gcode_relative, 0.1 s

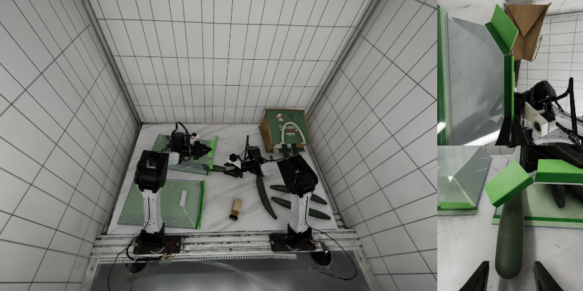R 367 -15 35, 11 91 -40, 99 -12 0, 48. L 454 79 98, 22 -95 -21, -3 -22 98, 1. Camera -137 67 909, 61 -4 -79, -2 -100 3

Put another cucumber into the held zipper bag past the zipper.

T1 G91 G1 X0.4 Y-0.2 Z-0.3 A0.0 B0.0 C0.0 S45.1
T2 G91 G1 X0.0 Y0.0 Z0.0 A0.0 B0.0 C0.0 S0.0
